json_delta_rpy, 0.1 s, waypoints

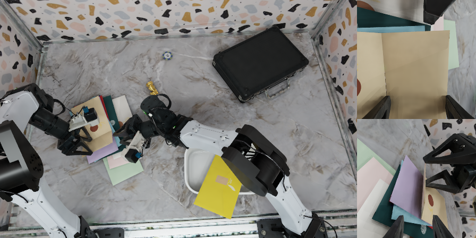R 308 214 60, -8 91 -42, 44 41 80, 34. L 293 320 47, -29 -58 -76, -83 -25 50, 63. Camera 51 38 828, 38 -2 -93, -5 -100 0

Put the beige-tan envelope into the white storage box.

{"right": {"position": {"x": -5.1, "y": 35.0, "z": -2.4}, "rotation": {"roll": -0.3, "pitch": -1.6, "yaw": 1.0}, "grip": 0.40}, "left": {"position": {"x": -3.7, "y": 5.5, "z": -27.9}, "rotation": {"roll": 2.4, "pitch": 2.8, "yaw": -0.8}, "grip": 0.69}}
